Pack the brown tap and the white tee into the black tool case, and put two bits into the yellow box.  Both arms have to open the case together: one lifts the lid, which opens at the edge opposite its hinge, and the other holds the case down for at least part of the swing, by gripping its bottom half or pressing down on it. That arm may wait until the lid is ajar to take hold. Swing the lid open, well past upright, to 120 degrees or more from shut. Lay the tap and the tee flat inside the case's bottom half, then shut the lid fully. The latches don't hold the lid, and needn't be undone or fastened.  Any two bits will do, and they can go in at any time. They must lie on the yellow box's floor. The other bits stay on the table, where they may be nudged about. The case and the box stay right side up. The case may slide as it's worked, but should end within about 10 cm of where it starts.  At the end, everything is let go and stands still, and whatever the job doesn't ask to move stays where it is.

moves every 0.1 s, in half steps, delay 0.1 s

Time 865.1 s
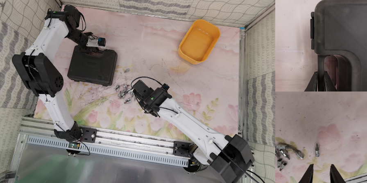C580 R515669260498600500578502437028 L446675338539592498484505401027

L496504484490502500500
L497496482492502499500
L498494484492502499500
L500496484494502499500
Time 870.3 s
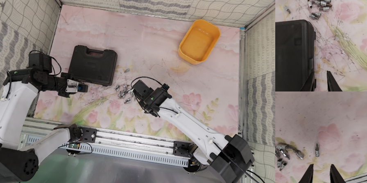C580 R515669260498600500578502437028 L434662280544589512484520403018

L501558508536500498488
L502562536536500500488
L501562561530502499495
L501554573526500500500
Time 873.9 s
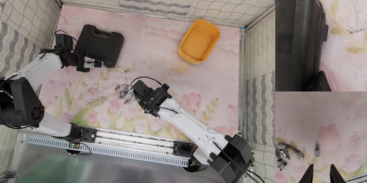C580 R515669260498600500578502437028 L442679321545586524485534407002

L500496512
L501498504
hold
hold
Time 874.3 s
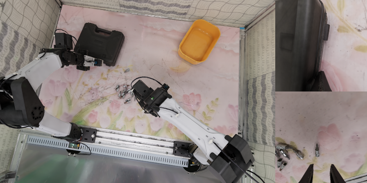C580 R515669260498600500578502437028 L442679323545585527485537408002

L501500496
hold
L501500496
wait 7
R498500502500498500500 L498494490
R495500505500494500500 L497486482
R487500508500486500500 L494468464
R480498513500478500500 L491448445
R483498509500480500500 L492456447
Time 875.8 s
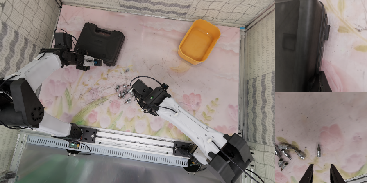C580 R513669261498600501580502440028 L442675323544585529485539409002

R479498511498472498500 L491460443494502503500
R477500510498466498500 L491474443490502504500
R479500509498468498500 L491484445489502506500
R483500505498470498500 L489480457493502507528
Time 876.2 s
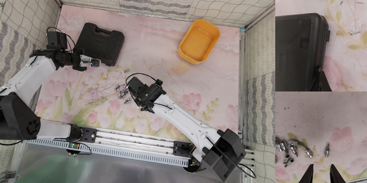C580 R509669264497600501587503451028 L442666320544584532484543411002

R488500502497474496500 L491484465494502511528
R488500504498478498500 L492486473496502511515
R490500502498480498500 L493482479498500510500
R494500501498482498500 L491480483500500510500
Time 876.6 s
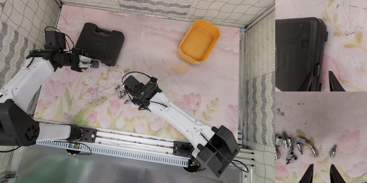C580 R507669265497600500591503460028 L442664319542585533482543412030

R490500502498482498500 L490480485500500510500
R488500504498480498500 L490484485497500509500
R488500502498482498500 L490486485497500509500
R492500501498484498500 L491492481495500507500
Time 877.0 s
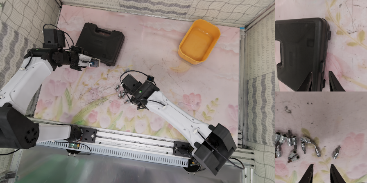C580 R505669266497600500594503467028 L441661320539585535481545413030

R496500499498486498500 L493498479495500505500
R498502498498490498500 L490500477495500505500
R499502496498492498500 L491500479494500503500
R501502496498494498500 L491500479494500503500
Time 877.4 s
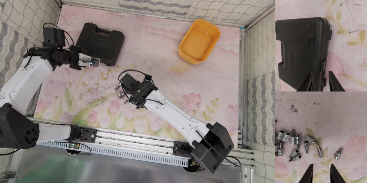C580 R504669267497600500596503471028 L441660320539585535480545413030

R501500496 L493500479494500503500
L493500481
L494502485
L496506488
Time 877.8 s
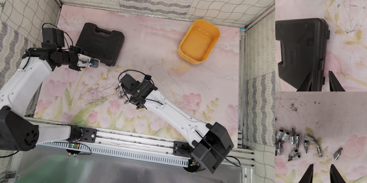C580 R504669266498600500596502473028 L441659318538586534479544412030

L499508492
L499508494
L499508496
L500506498
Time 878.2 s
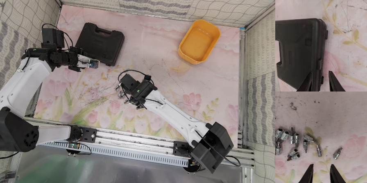C580 R505669266498600499596502473028 L441660317538587533479542412030

hold
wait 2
R498508500500498500500
R498516500500496500500
R496524499500488500500
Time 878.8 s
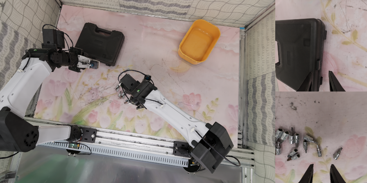C580 R505670266498600499596501474028 L441660317538587532479542412030

R492532499500480500500
R494538499500480500500
R496542499500480500500
R500532498500488500500
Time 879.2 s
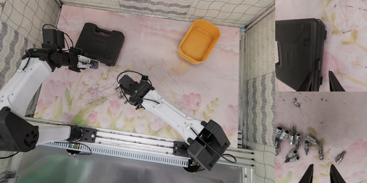C580 R504674266499600498598501482028 L441660317538587532479542412030

R500528500502492502500
R500526500
R500528500
R500524500
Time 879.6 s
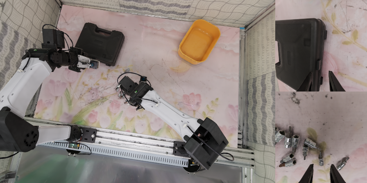C580 R504677266499600498599501485028 L441660317538587533479542412030

R500526500
R502528500
R502524500
R502520500
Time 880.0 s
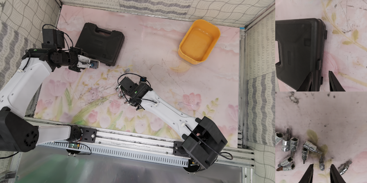C580 R503679266498600499599501485028 L441660317538587533479542412030

R504514499
R504512497
R506512497
R504510497
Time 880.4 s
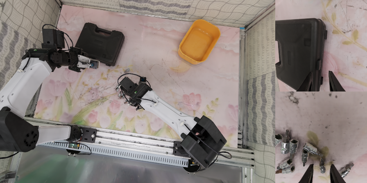C580 R503680266498600499599502485028 L441660317538587533479542412030

R504508497500500500493
R500502502500500500493
R500502502500500500495
hold
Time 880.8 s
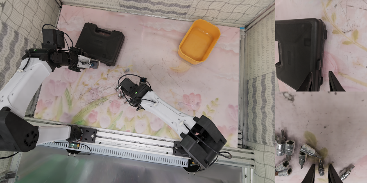C580 R504681266498600499599502486021 L441660317538587533479542412030

hold
hold
R502500500500500500480
R502500500500500500480
R502500500500500500491
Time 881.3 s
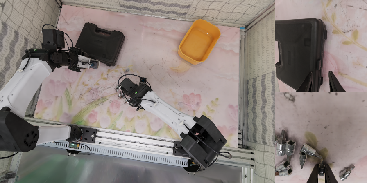C580 R503681266498600499599502486010 L441660317538587533479542412030

R502500500500500500492
R502500500500500500492
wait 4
R511488490495500495492
R521478481493500491492
R526454484492498489492
R527430492494494489492
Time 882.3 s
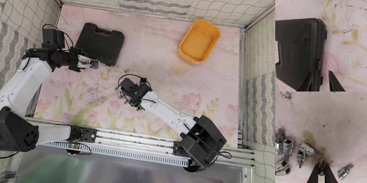C580 R505680264501600496599498486010 L441660317538587533479542412030

R534410525501496494492
R545398554508498497492
R561410569510502496492
R568424572508502497492
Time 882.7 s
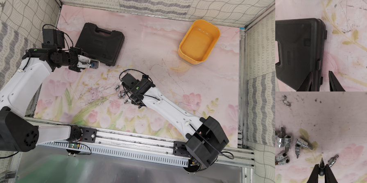C580 R510671270503600496599496486010 L441660317538587533479542412030

R565436565506500497492
R543450542
R541456542504498497492
R548462547504500497492
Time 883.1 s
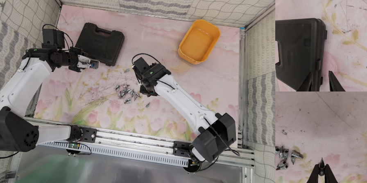C580 R519665279504600498599496484010 L441660317538587533479542412030

R556462560506502499492
R544472548
R546478548
R546480549502500500492
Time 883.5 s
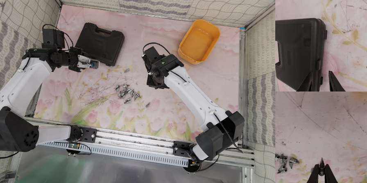C580 R527662288503600501598497481010 L441660317538587533479542412030

R554476562504500501492
R544478548
R544478550504502501492
R542478550506500501492
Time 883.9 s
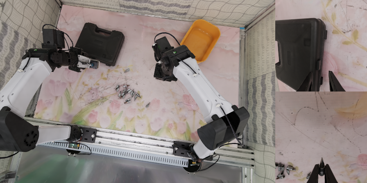C580 R535660296502600503598499479010 L441660317538587533479542412030

R548476561507502503492
R540480548507502503492
R544480552509504503492
R543480554509504505492
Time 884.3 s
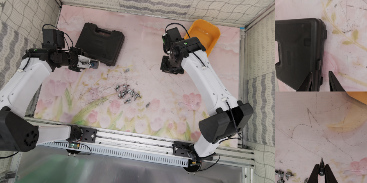C580 R542658304501600506597500476010 L441660317538587533479542412030

R547476570513506506492
R537478557511504506492
R543480556513504506492
R543480558515502506492
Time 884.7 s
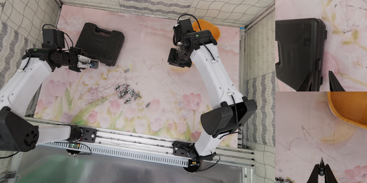C580 R550656313501599511596502473010 L441660317538587533479542412030

R547478570517502505492
R538480563515502506492
R544484564517504505492
R546488564517504505492
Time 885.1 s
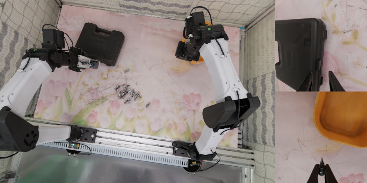C580 R558655321500599517596505471010 L441660317538587533479542412030

R554488573521504507492
R544488564519502505492
R545496566521502505492
R541502570523502505492
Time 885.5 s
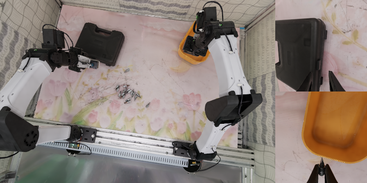C580 R567656328500598522594507468010 L441660317538587533479542412030

R547506582525502506492
R538504573523502505492
R540512573525504504492
R535520571525504504492
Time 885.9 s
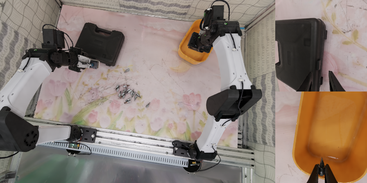C580 R575660336500596528594510466010 L441660317538587533479542412030

R529524572525504504492
R521546557517504503492
R513556543510504502492
R505554532509502503492
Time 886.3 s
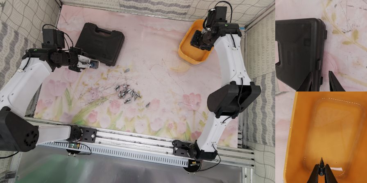C580 R579667342501594534593512465010 L441660317538587533479542412030

R500542526509502503492
R500532524509502503492
R500522524509502503492
R499518522509502503492
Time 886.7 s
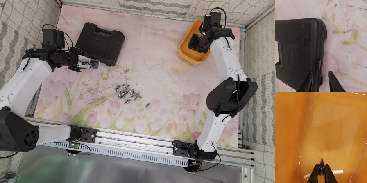C580 R579674343501594534593512465010 L441660317538587533479542412030

R500516514505502503492
R499516508503502504492
R499514506501502504492
R499516504499502504492
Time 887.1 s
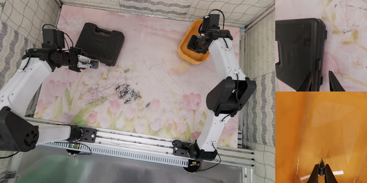C580 R579676342501594533593512464010 L441660317538587533479542412030

R499516504
R499512504
R499506504
R499502508
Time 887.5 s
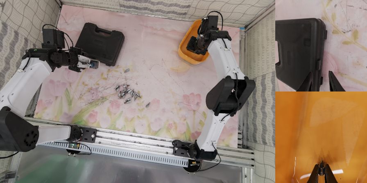C580 R579678341501595531593511464010 L441660317538587533479542412030

R500498510
R500498512505502503520
R500498512505502503520
R500498510503502504516
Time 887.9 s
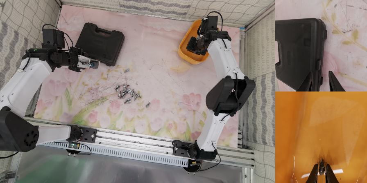C580 R579679341500595531593511464028 L441660317538587533479542412030

R500498510
R501496508
R501492506
R501492504
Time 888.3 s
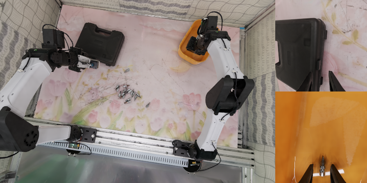C580 R579679342499595532592513464028 L441660317538587533479542412030

R500492502
hold
hold
R499502496
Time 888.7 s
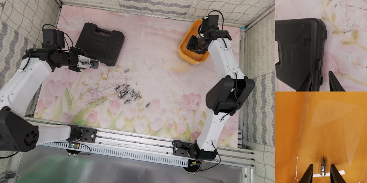C580 R579678343499595533592513464028 L441660317538587533479542412030

hold
hold
hold
hold
